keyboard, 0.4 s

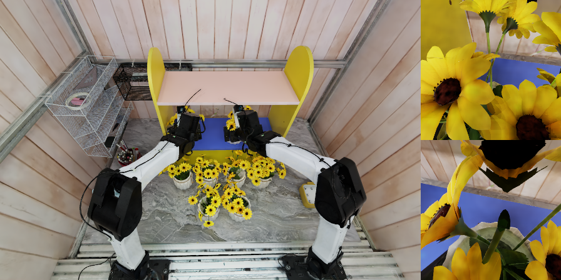R 110 598 561, -22 55 80, 96 0 27, 90. L -116 596 548, -18 54 82, 98 1 20, 89. Camera 802, 0 77 64, 100 0 0

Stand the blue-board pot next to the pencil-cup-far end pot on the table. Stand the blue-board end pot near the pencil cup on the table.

R> d4 r18 s13 x41 L> d3 r18 s13 x40
